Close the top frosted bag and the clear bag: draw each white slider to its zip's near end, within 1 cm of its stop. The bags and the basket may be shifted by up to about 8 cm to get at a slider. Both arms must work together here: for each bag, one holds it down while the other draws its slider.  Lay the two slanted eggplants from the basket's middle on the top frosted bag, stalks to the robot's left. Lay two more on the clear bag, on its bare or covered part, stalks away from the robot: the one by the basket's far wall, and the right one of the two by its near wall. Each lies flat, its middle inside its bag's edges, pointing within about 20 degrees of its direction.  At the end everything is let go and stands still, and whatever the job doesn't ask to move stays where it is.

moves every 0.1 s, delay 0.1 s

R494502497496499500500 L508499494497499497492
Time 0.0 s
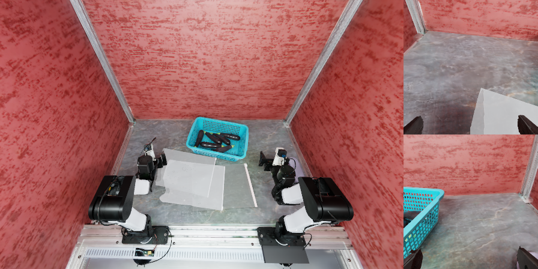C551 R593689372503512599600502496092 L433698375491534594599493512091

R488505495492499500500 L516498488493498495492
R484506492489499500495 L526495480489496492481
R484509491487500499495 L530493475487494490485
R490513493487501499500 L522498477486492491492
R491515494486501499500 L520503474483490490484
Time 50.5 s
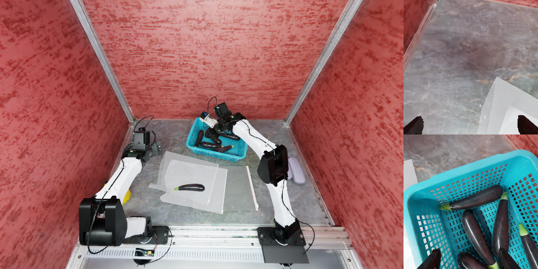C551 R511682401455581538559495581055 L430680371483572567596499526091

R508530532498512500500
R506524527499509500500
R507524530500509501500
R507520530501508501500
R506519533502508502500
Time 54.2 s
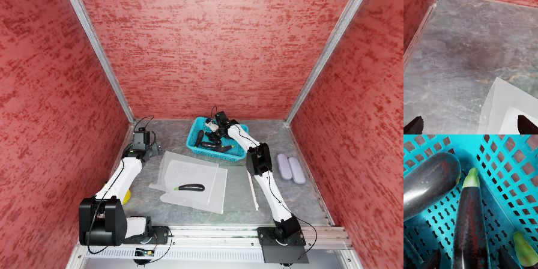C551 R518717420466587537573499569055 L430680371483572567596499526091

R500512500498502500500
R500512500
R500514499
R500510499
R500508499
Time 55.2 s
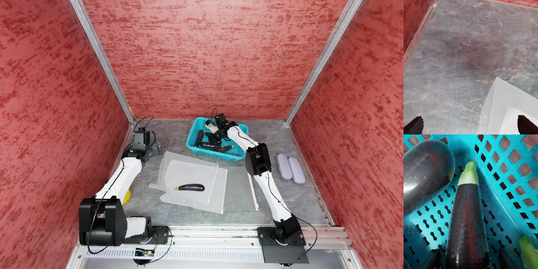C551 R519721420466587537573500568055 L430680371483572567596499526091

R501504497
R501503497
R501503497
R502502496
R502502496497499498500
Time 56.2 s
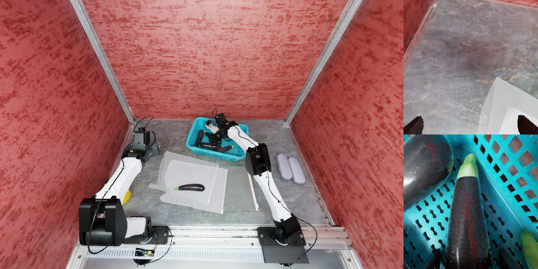C551 R519721419467588534574501567055 L430680371483572567596499526091

R499502503
R499502502
R500502501
hold
hold
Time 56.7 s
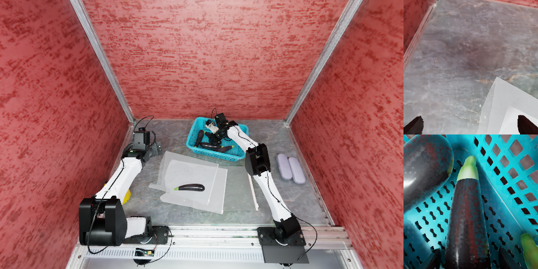C551 R519721420467588535574501568055 L430680371483572567596499526091

hold
hold
hold
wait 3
R501502498
R501502498
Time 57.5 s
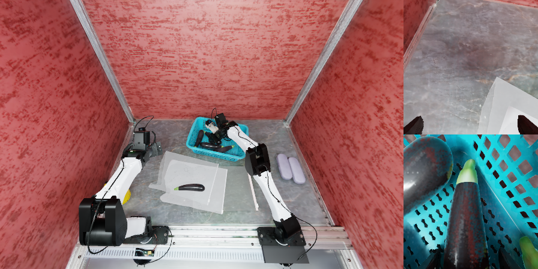C551 R519721421467587536574500568055 L430680371483572567596499526091

R501502498
R501501497
R501502497
R501501497499501500460
R501501497499501500460
R501501496498501500463
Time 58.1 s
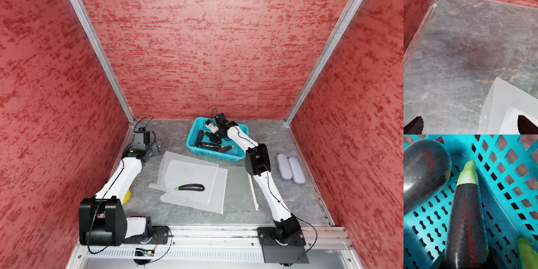C551 R519721421467587537574499568036 L430680371483572567596499526091

R501502495498501500466
R501502495498501500466
R501502496498501500466
R500488498500500501490
R500475499502500501490
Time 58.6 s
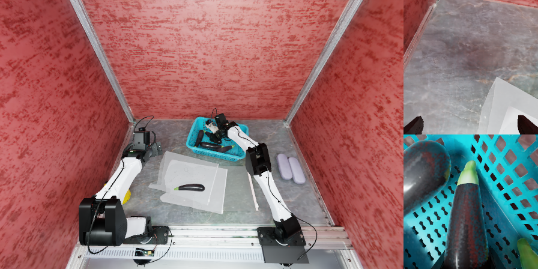C551 R519721421466586538574499568035 L430680371483572567596499526091

R499453501506500503490
R498431503510500505490
R493410503514499507490
R489412510517499508490
R487422514517499508490
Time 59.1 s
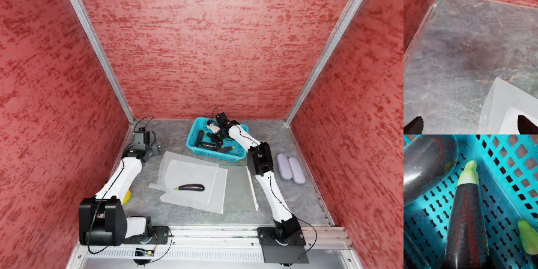C551 R521716417468588534574501567035 L430680371483572567596499526091

R484417511519498509490
R479417495516493507490
R480423496515493507490
R482427503516494507490
R478424494515490507490
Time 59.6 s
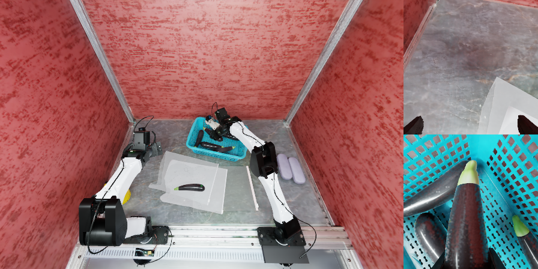C551 R517703413465586537572499569035 L430680371483572567596499526091

R475423479513486506490
R478428482512488506490
R472420474513485506490
R477431486514488507490
R478439481512488506490
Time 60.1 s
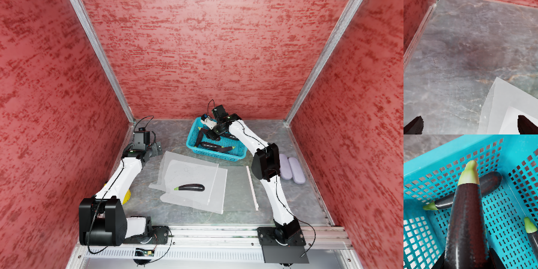C551 R511692404461586533564499577035 L430680371483572567596499526091

R478442478512488506490
R475444471512487506490
R478445480513489507490
R475447479513488508490
R475450479513488508490
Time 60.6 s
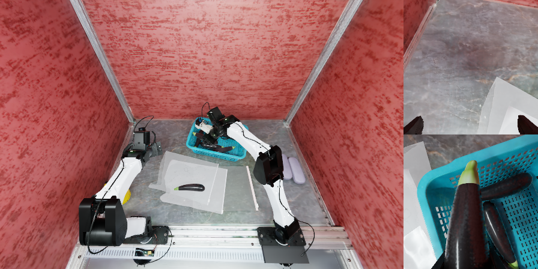C551 R505687391458587527554500584035 L430680371483572567596499526091

R473454472512487508490
R477454483513489509490
R472452482514488510490
R471451481514488511490
R469453475514487511490
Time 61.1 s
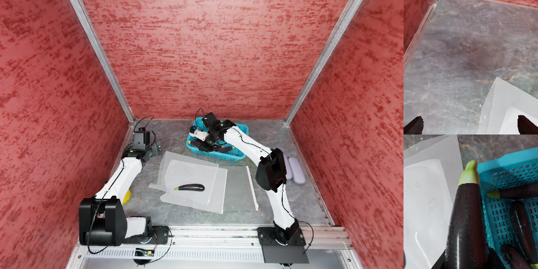C551 R500687378457588520544501590035 L430680371483572567596499526091

R473452484514489511490
R471458483514488512490
R471464483513488512490
R471471478512487511490
R471480484512486512490
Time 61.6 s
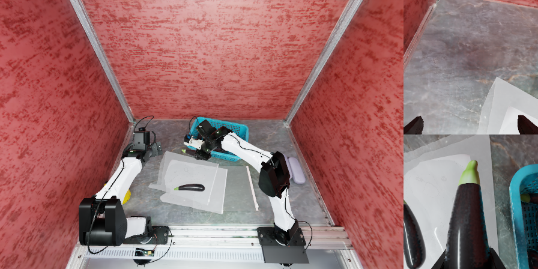C551 R494689366456589514532501595035 L430680371483572567596499526091

R472488490512485513490
R475494497512485513490
R477484506513489514490
R475485508514489514490
R475491509513488514490
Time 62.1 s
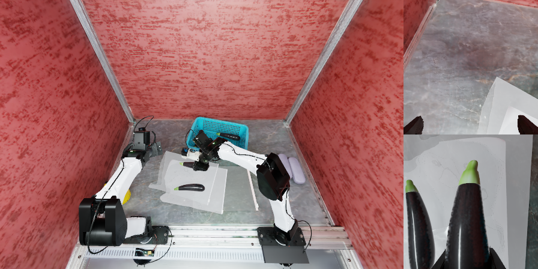C551 R492700357456589507520502598035 L430680371483572567596499526091

R475502505512485513490
R475495507511487513490
R476502508509489511490
R477505508507491510490
R479508507506492508490
